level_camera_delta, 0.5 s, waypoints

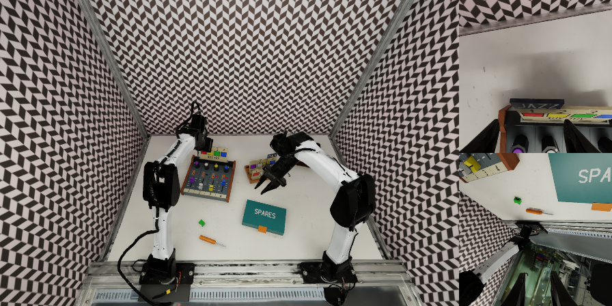R 118 671 375, -63 68 -38, 75 38 -54, 24. L -135 742 658, 6 84 53, 98 4 -17, 65. Camera 879, 0 77 64, 100 0 0

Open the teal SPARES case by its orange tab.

R526504502523496501501 L509482489503500497501
